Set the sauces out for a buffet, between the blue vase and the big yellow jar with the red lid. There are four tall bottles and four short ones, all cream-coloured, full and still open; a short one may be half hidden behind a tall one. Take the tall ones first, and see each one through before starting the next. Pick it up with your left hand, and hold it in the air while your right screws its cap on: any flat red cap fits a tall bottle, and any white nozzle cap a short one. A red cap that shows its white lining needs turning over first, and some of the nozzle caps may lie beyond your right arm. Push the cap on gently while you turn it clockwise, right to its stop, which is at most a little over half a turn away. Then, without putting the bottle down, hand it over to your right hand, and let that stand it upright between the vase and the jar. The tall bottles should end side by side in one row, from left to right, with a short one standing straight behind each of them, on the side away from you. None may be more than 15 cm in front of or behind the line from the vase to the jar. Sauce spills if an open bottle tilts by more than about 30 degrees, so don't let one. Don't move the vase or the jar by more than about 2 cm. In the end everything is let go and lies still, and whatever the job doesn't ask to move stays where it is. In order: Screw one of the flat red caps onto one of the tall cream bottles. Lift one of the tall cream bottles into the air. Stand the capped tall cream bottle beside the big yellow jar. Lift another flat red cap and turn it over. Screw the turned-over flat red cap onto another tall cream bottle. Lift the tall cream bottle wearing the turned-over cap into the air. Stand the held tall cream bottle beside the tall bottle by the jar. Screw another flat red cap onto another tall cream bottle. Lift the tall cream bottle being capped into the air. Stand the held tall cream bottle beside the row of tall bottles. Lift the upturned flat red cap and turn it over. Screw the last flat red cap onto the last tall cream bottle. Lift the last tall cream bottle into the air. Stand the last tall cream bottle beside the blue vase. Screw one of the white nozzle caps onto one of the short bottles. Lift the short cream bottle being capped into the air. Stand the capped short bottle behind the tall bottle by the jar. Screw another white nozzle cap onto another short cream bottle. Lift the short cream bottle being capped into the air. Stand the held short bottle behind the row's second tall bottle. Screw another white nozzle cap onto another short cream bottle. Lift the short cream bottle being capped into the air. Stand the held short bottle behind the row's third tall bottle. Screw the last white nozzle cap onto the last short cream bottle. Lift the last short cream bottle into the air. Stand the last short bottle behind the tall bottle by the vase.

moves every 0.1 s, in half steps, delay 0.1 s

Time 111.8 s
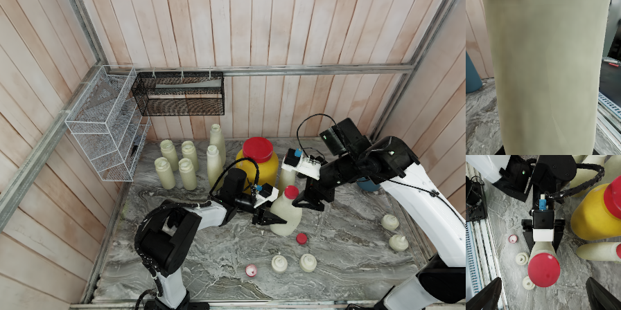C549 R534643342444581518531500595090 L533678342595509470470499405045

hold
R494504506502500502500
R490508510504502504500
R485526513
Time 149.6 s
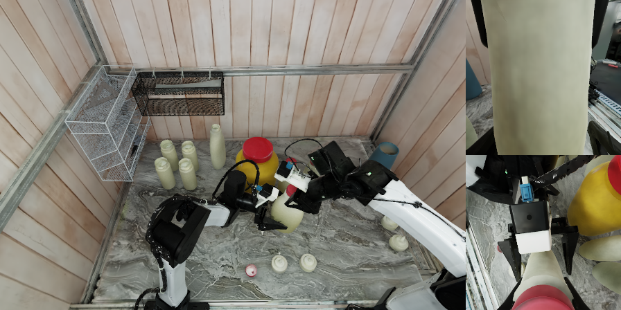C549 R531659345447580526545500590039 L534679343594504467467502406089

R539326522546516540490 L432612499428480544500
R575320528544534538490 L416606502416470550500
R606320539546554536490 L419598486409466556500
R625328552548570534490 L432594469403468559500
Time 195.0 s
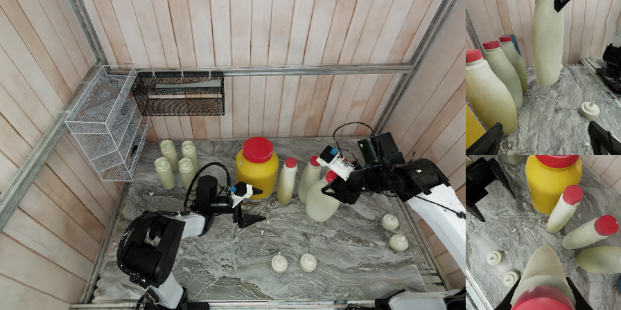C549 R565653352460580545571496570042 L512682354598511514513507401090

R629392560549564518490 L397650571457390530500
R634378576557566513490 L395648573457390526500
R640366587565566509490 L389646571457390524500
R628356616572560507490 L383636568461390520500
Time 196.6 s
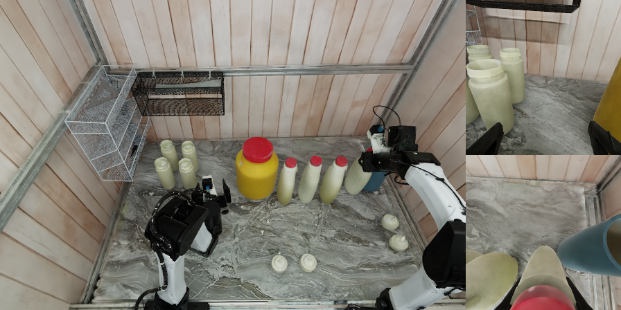C549 R607675390499577564600498505042 L466695390481503598598492519090

R486344579574490500490 L390632505470428509500
R486350577568492501490 L407630490465446514500
R485362571562492501490 L425626480461458516500
R485386561550492502490 L442620469457468516500
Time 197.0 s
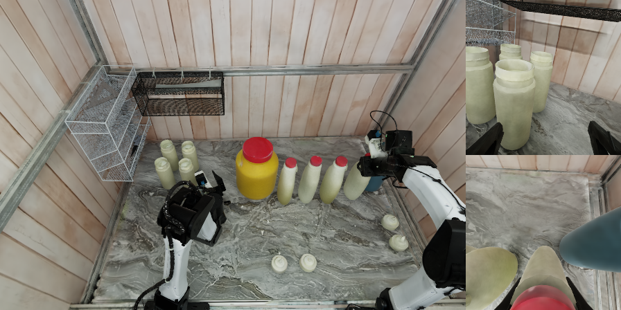C549 R607678389499578562600498504042 L458697396462499592591485537090

R484416551540492502490 L450620466455474518500
R486444541528494503490 L454622464453476518500
R488466533518494505490 L456622464453476518500
R487486521508494506490 L456622464453476518500
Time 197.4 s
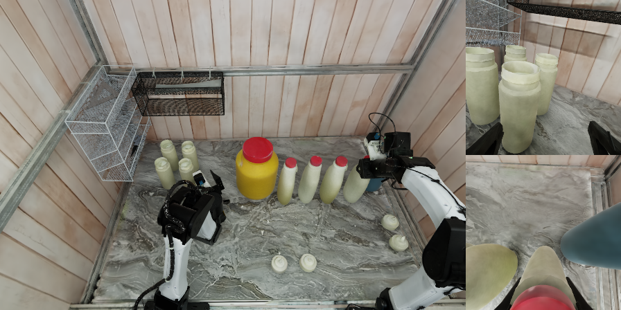C549 R607681388498580561600499505042 L457697396461499592591484539090

R486512509498496506490 L458622464453478518500
R486510509498496506490 L460620466453480518500
R486510511500496506490 L466606468457482518500
R486510511500496506490 L473582475465486516500
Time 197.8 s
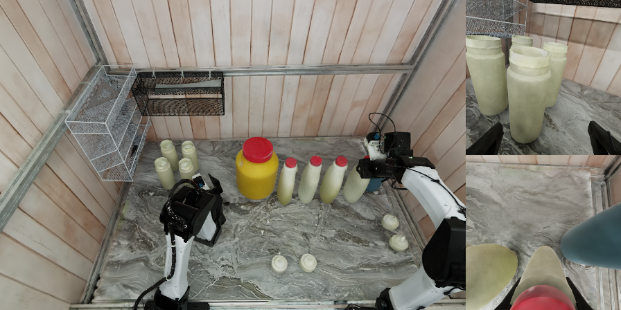C549 R607681388498580561600499504042 L455703394456505590589489544090

R486510511500496506490 L483554483475490511500
R486510511500496506490 L489534488480494509500
R486510511500496506490 L496524492486498507500
R486508509500496506490 L498518496490500504500
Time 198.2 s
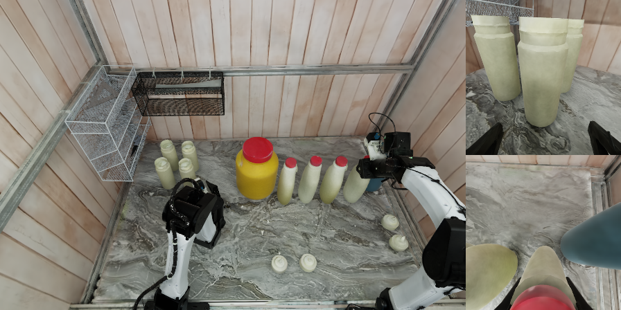C549 R607681388498579561600499504042 L452710392451511587587497549090

R486508509500496504490 L500508500494500502500
R486508509498496504490 L502504500
R488508507498496504490
R488508505498494504490 L502496502
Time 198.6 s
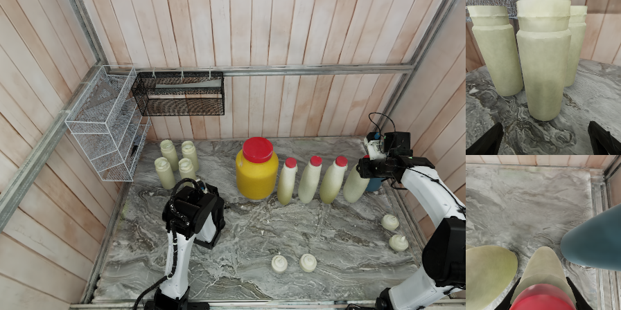C549 R607681389498579561600499504042 L451713391451514586587501550090

R488508503498494504490 L502494504
R488508501498496502490 L502494502
R490508496496496502490 L502494502
R490508496 L502494502
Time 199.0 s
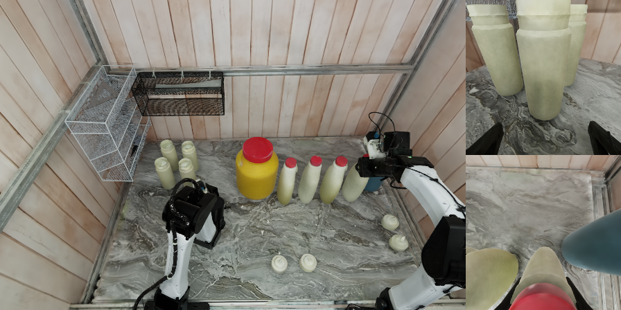C549 R607681390497578562600500504042 L451713391451514586587501550090

R492508494496496502490 L502494502
R492508494 L502494502
R492508494496496502490 L502494502
R492508494496496502490 L500494502
R492508494496496502490 L500494502
R492508494496496502490 L500496502
R492508494496496502490 L502496502
R492508494496496502490 L502496502
R492508494496496502490 L500496502
R492508494496496502490 L500496502
R492508494496496502524 L500496502
R492508494496496502524 L500496502
R492508494496496502522
R502506490
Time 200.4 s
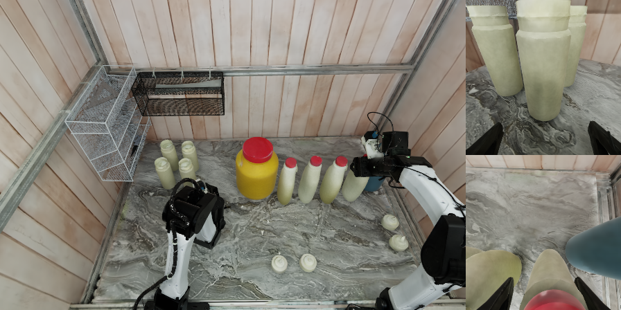C549 R605682391494579562600502507065 L451712391451514586587501550090

R505498488
R505496488
R505492480496502498500
R505488474492500498500
R506468462492500498500
R506448450492500498500
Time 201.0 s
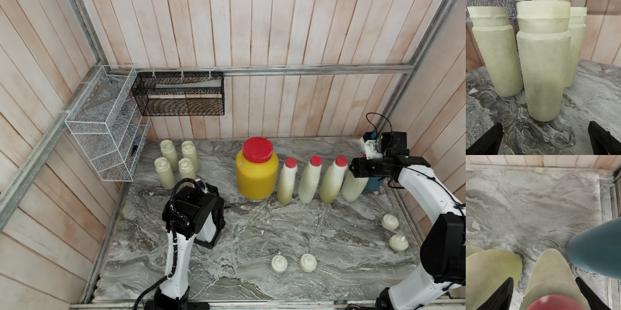C549 R605682390494579560600502507065 L451712391451514586587500550090

R507424444494500498500
R507406442498498496500
R516412423493486488500
R527430403487476481500
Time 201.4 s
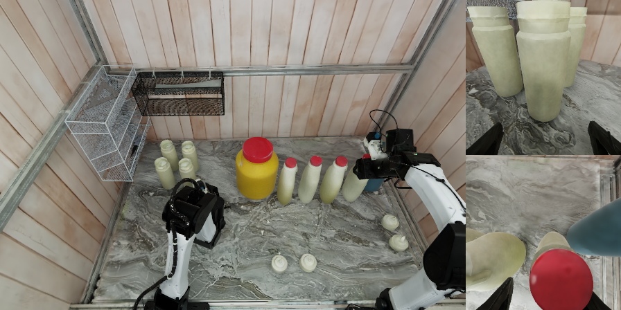C549 R604676383494583556600502508065 L451712391451514586587500550090

R559478395473478481500
R583518396463484482500
R600560413457486486500
R601586427455486488500
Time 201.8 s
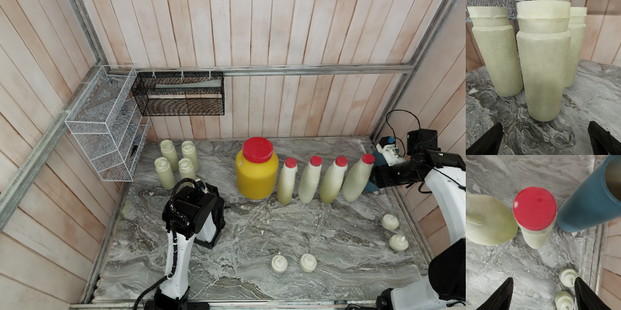C549 R614672369496589546599496515065 L451712391451514586587500550090

R593614439449474486507
R587634444445466485507
R574638450445460483505
R568632459449460482500
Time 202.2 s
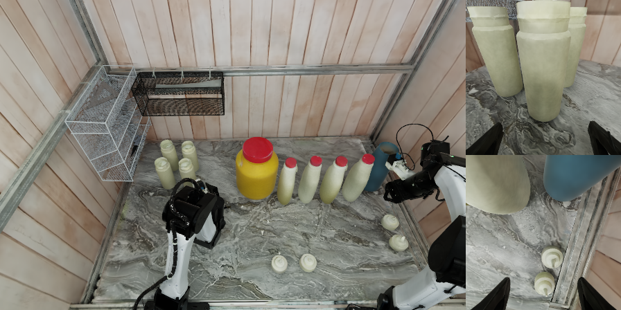C549 R628689362497597524597497525072 L451712391451514586587500550090

R551610470459468486500
R539590478471476487500
R527560479482486491500
R519540477486492493500
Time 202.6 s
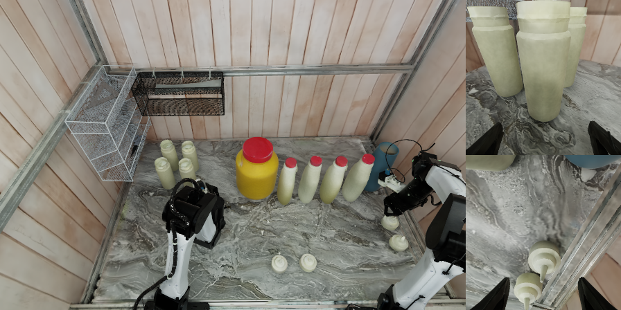C549 R633708359498600504592500540072 L451712391451514586587500550090

R517522481490496494500
R515516481490498494500
R513514481490498494500
R513514477490498496500
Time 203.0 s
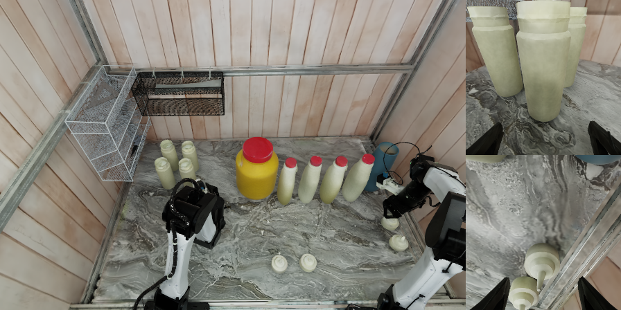C549 R634709359499600504591499541072 L451712391451514586587500550090

R511512477490498496500
R511512477488500497500
R509510482490500496500
R507506488492500498500
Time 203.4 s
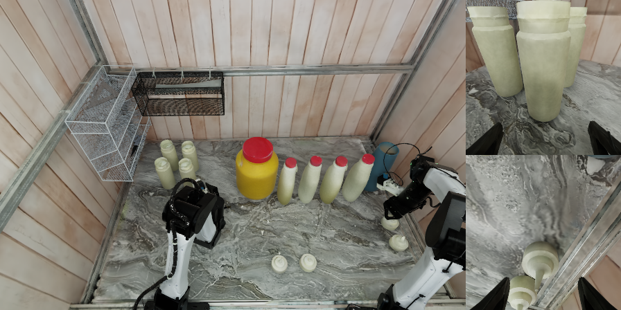C549 R635710358500600502591499542072 L451712391451514586587500550090

R504502490
R500498492
R498498496
hold
